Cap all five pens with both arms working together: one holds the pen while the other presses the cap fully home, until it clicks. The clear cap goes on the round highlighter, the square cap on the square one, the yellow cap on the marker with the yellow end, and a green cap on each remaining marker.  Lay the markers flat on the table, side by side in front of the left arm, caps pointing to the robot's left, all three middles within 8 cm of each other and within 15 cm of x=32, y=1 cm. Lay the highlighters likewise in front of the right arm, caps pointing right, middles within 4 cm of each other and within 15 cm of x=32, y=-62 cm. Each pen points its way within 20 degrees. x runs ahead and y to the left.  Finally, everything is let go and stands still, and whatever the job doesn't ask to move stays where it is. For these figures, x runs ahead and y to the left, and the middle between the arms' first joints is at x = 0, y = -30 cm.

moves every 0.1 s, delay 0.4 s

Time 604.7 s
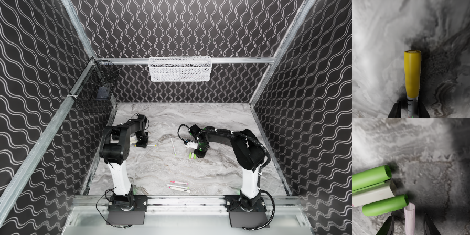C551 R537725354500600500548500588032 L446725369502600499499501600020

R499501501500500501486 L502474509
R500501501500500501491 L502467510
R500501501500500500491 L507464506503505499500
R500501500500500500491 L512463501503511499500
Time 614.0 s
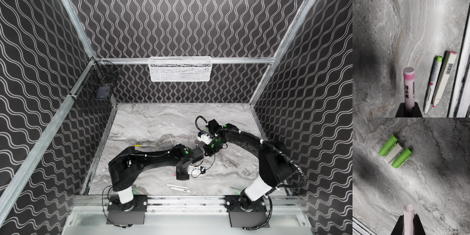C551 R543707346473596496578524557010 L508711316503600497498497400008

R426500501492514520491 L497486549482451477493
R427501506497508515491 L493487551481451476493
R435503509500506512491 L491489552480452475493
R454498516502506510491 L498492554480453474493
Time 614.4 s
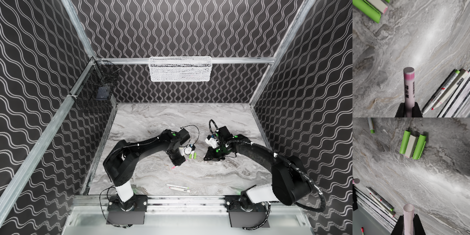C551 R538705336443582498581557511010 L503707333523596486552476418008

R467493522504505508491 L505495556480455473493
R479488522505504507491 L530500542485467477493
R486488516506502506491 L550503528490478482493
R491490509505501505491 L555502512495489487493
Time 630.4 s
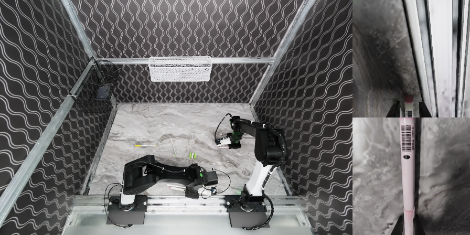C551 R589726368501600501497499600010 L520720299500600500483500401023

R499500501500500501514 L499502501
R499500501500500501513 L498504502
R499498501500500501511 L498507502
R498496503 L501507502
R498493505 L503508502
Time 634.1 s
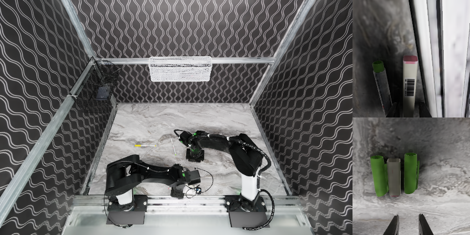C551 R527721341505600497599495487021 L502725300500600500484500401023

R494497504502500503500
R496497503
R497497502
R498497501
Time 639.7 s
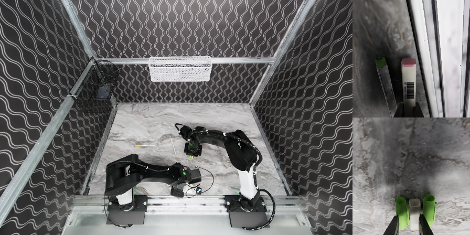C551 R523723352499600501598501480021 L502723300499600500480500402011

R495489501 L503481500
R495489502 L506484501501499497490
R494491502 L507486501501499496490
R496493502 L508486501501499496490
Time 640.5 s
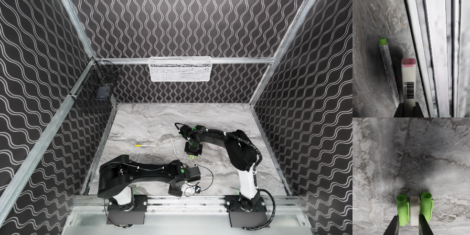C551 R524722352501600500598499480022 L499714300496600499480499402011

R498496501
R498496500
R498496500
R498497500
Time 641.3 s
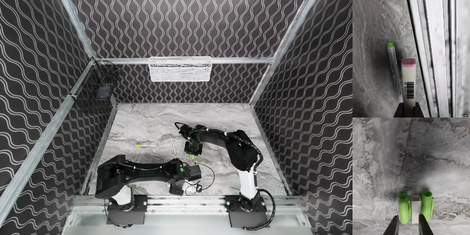C551 R524721352501600501598499480022 L501711300500600500480500402011

R508502518499501500500
R518502536499502500500
R517505533
R516515518497500497500
R510521498494497496500
R503519492495496496500
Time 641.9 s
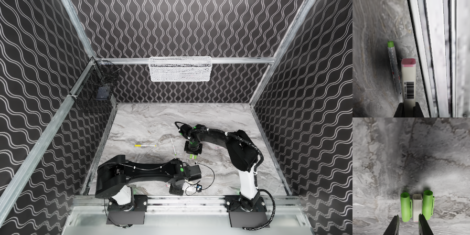C551 R524719355499600502598501479022 L501711300500600500481500402011

R503517493495497497500
R503516494496497497500
R503516494496497497500
R503516494496497497500
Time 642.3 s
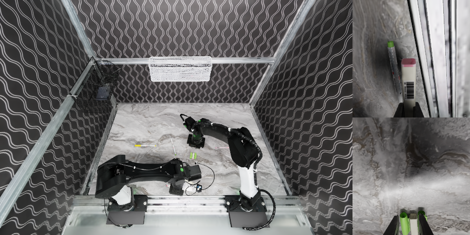C551 R527718363498600504597503475022 L501711300500600500481500402011

R503514494496498497500
R502510495497499498500
R501505496
R501502497
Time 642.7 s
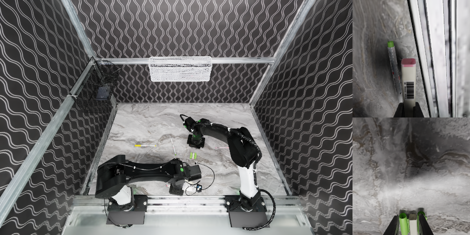C551 R527718363498600504597503476022 L501711300500600500481500402011

R501501498
hold
hold
hold
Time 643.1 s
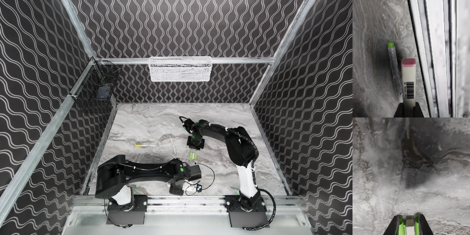C551 R528721362500600501597500478022 L501711300500600500481500402011

R500502499500497500500
R499504499500495500500
R499506500500495500500
R498507501501497500500
R498508502
R498508502
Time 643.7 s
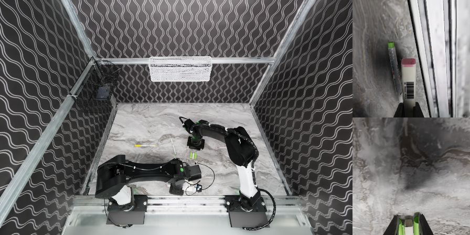C551 R528722361500600500598500478022 L501711300500600500481500402011

R497505498
R496503494
R496501490
R495498490
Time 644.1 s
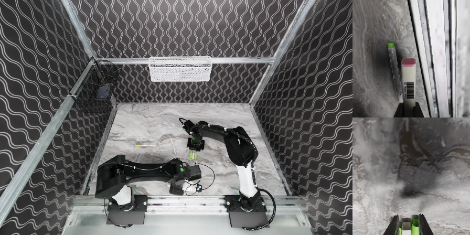C551 R528724360501600499598499481022 L501711300500600500481500402011

R495496489502501502500
R494496485
R495496483
R495495482
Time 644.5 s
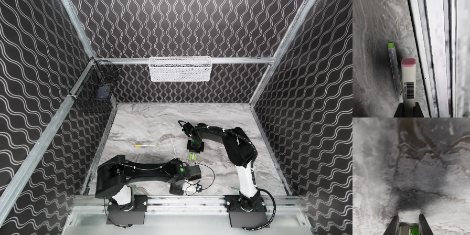C551 R528726358502600499599498483022 L501711300500600500481500402011

R497495487
R498495492
R498495497
R499495498
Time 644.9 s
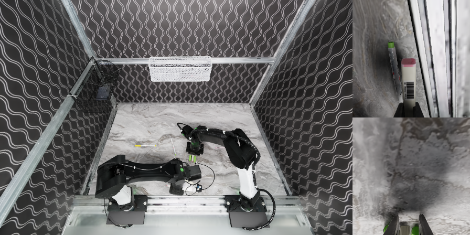C551 R527726355502600501599498484022 L501711300500600500481500402011

R499495498
R499495499
R499495500
R499495501
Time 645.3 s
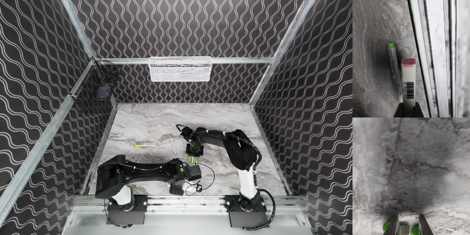C551 R526726352502600500599498484022 L501711300500600500481500402011

R499495502
R499496502
R499497502
R500499502
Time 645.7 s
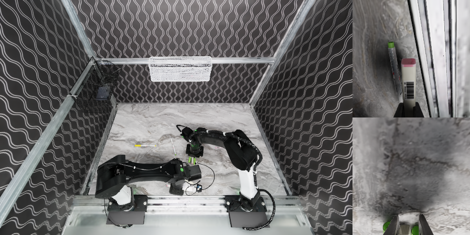C551 R526726351501600499598499483022 L501711300500600500481500402011

R500499502
R500500502
hold
hold
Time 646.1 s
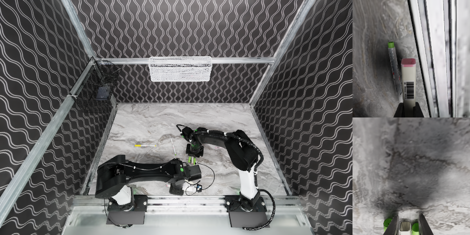C551 R526725351500600500598500482022 L501711300500600500481500402011

R500499502
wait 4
R500502502
R500504502
R500503502
R500503502
R500503501501500499478
R500503501501500499478
R500503501501500500492
R500503501
R500503500
R501503499
R501503498
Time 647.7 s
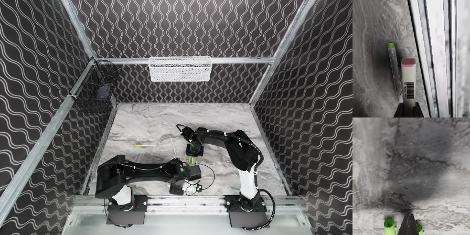C551 R526725351500600500598500482000 L501711300500600500481500402011

R502503498
R501502498
hold
hold
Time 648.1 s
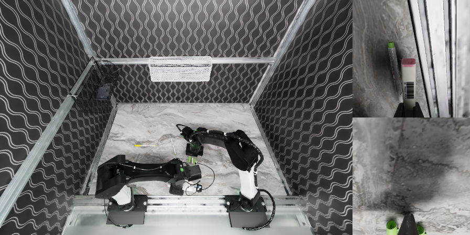C551 R526725352500600501598500482000 L501711300500600500481500402011

hold
R500501500499500499522
R500501500499500499522
R500500500500500499516
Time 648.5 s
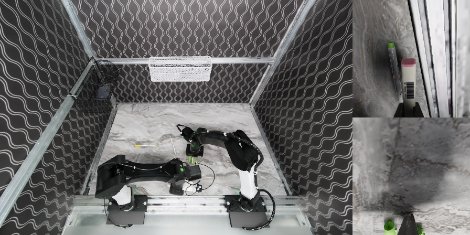C551 R526726351500600501598500482000 L501711300500600500481500402011

hold
hold
hold
R500493501
R499486501
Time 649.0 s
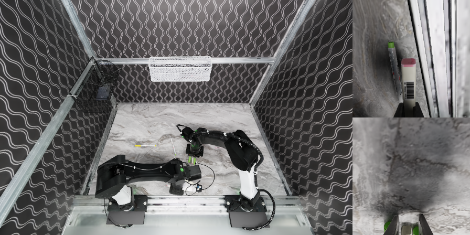C551 R526726351500600501598500482021 L501711300500600500481500402011

R499483501
R500483500
R501486499
R501489500
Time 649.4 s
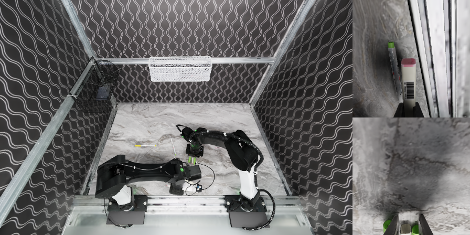C551 R526725351501600501598499482021 L501711300500600500481500402011

R500490501
R498490502
R498490502
R498490503502500503500
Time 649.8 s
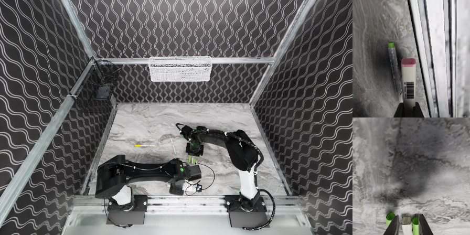C551 R526723351502600500598498482021 L501711300500600500481500402011

R498491502
R498493502
R499497501
hold
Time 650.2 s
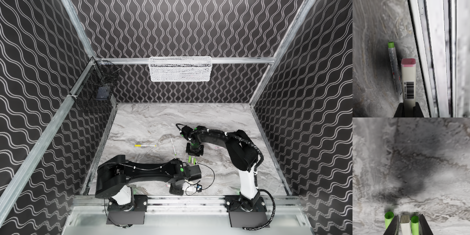C551 R527722351503600499598497482021 L501711300500600500481500402011

hold
hold
hold
hold
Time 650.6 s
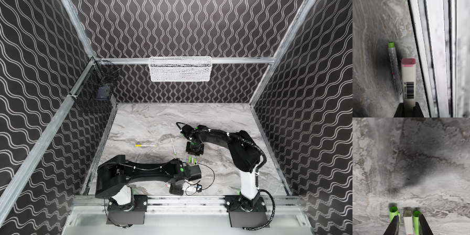C551 R526720352501600501598499482021 L501711300500600500481500402011

hold
R498503506499496500500
R495505512499491500500
R495507511499492500500
R498513506498494499500
R502517500497496497500
R502518499497498498500
R502518498497498498500
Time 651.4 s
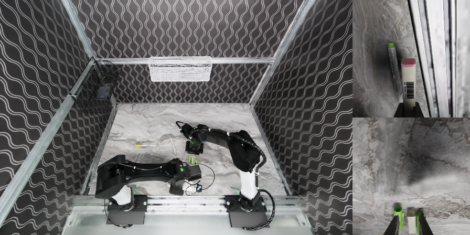C551 R525719353499600502599501485021 L501711300500600500481500402011

R502518498498499498500
R503518497498499497500
R504519497497499497500
R504517497497499497500
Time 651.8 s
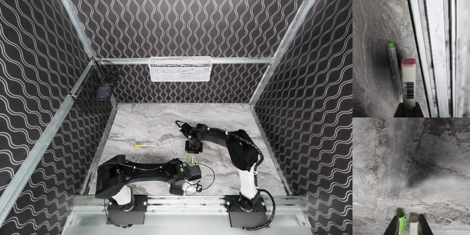C551 R524720354499600502599501489021 L501711300500600500481500402011

R505516497497500497500
R505514496497500497500
R505514496497500497500
R505514496497500497500
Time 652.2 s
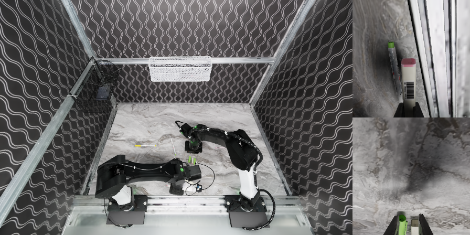C551 R524721355498600502599502490021 L501711300500600500481500402011

R505514496497500497500
R504512497497500497500
R503507498
R501502500
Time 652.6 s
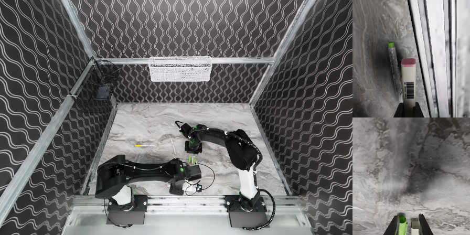C551 R523722355498600502599502490021 L501711300500600500481500402011

hold
hold
hold
R500499498
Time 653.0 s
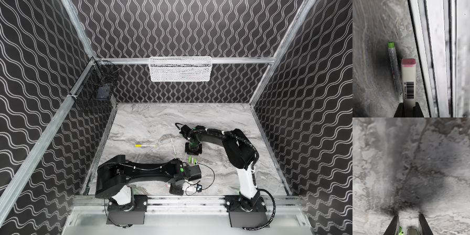C551 R524725354501600500599499490021 L501711300500600500481500402011

R500499496
R499499494
R500498493
R499497492
R498496491
R498496491
R498496491
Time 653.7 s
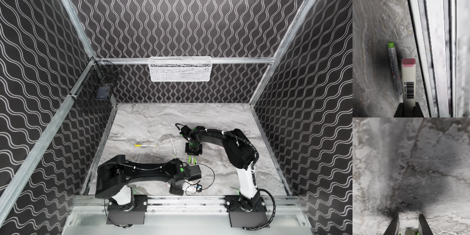C551 R525726353501600499599499490021 L501711300500600500481500402011

R499496491
R499496491
R499496493
R499496496
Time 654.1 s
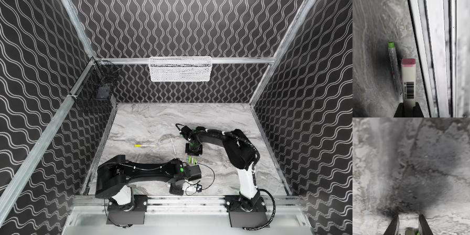C551 R525726353501600500599499490021 L501711300500600500481500402011

R500496499
R500497500
R499497501
R499497502
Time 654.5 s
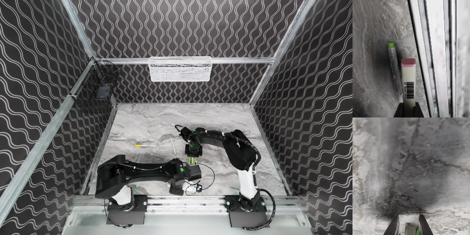C551 R525726351501600500599499490021 L501711300500600500481500402011

R499498502
R499498502
R499499502
R499500502
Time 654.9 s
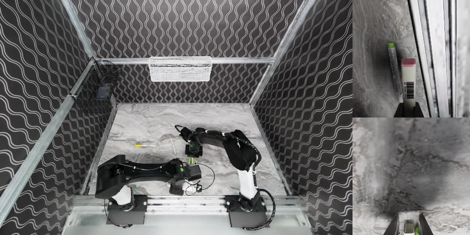C551 R525726350501600499599499490021 L501711300500600500481500402011

R499500502
hold
hold
R499500502
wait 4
R499500498
R498500495
R498500491
R498500488
R498500485
R499500485
R499501486
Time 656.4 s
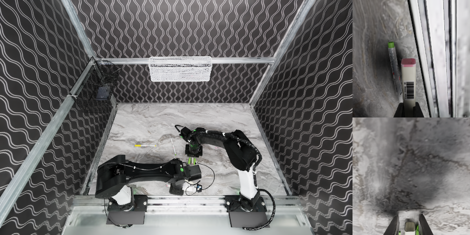C551 R525725350501600500599499489021 L501711300500600500481500402011

R500502486
R501502489
R501502492
R501501495
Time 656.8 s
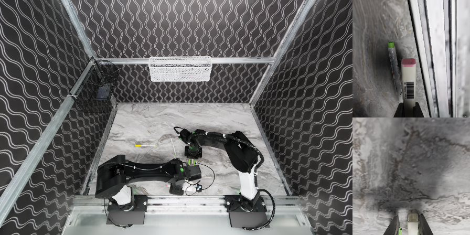C551 R524725348500600500600500490021 L501711300500600500481500402011

R501501496
R501501496
R501501496
R501501496
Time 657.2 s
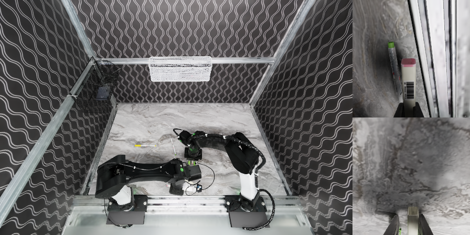C551 R523725345500600500599500490021 L501711300500600500481500402011

R501501497
hold
hold
hold
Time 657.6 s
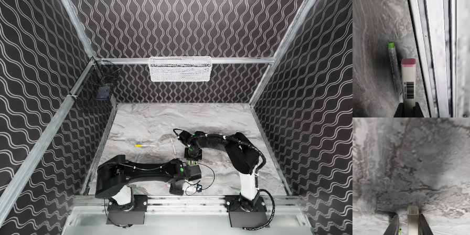C551 R523725345500600500599500489021 L501711300500600500481500402011

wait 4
R500502500
R500503500
R500503500
R500502500
R500502500500499500479
R501502500500499500479
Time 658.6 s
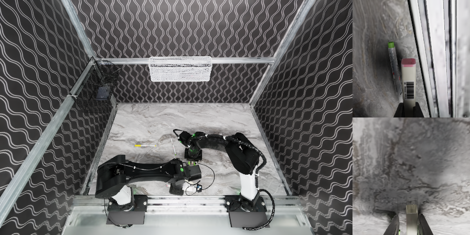C551 R524725344501600500599499489021 L501711300500600500481500402011

R501502500500499500490
R501502500500499500490
R501502500500500500490
hold
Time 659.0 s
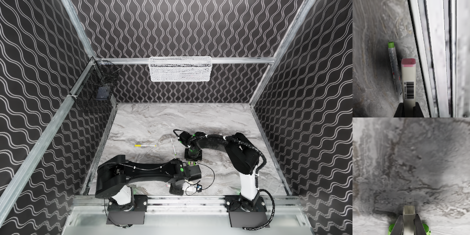C551 R523725344500600500599500489011 L501711300500600500481500402011

hold
hold
hold
hold
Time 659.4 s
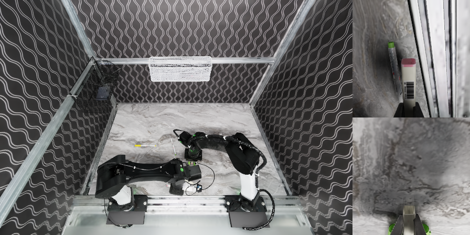C551 R523725344500600500599500489011 L501711300500600500481500402011

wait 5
R499495501
R497489503
R495475506
R492462508
R493451508500500501490 L503500506497493498490
R498448504499500502490 L505500512495486497490
R520445495495499515490 L510499525490473493490
R536442488491498528490 L516497533486463489491
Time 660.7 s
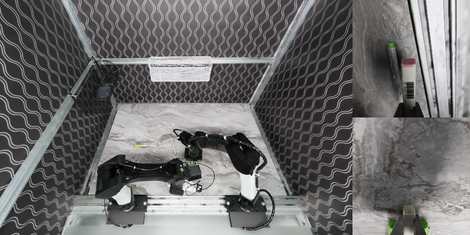C551 R523723344500600500599500489011 L501711300500600500481500402011

R546450482494496542490 L519493543484455485491
R539461478499493551490 L521491547482452482491
R506481477508488552490 L518488552481451480491
R476490485516485551490 L515486555480450479491
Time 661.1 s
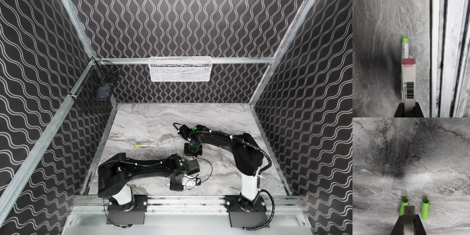C551 R524711345494600497599506490011 L500712306502600496498496400010

R441494501518487540490 L509482560480451478491
R423495514516491529490 L505480563481452476491
R418491522513495520490 L501478566482453475491
R424493520509499515490 L498477567483455474491
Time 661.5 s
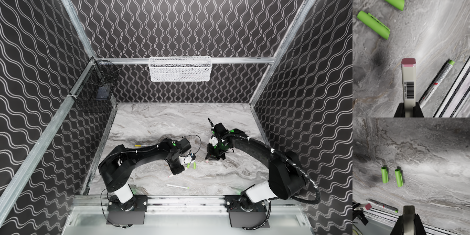C551 R542704336455589494589543485011 L501711323520597486546479414010

R445490524506503512490 L503479569484457473491
R458485531506504511490 L508480572485458473490
R471481530507505509490 L532488555489469477491
R479482524506503507490 L551493539493480481491
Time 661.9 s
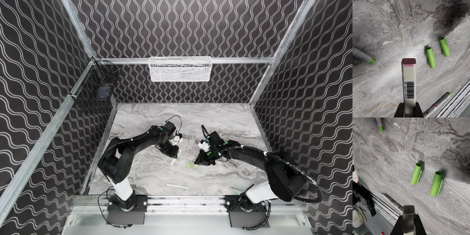C551 R525709333437578494578563500011 L497708345544589488577456453010

R485484516505502506490 L557494519497490485490
R486485514505501505490 L553493511500495488490
R487485517505500505490 L534489510502497491490
R487486520505500505490 L521487511503497492490
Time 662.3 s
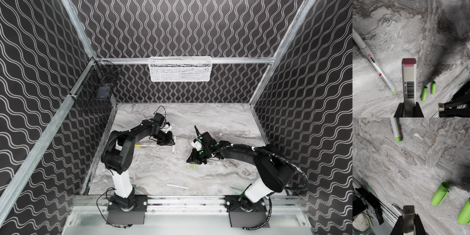C551 R516711337433575497575567499011 L497707364562579499578438495011

R489488520504500504490 L513487510503499494490
R493491517503500504490 L510489508503500494490
R494492513503499503490 L509489507503500495490
R495491511503499503490 L509490506503501495490
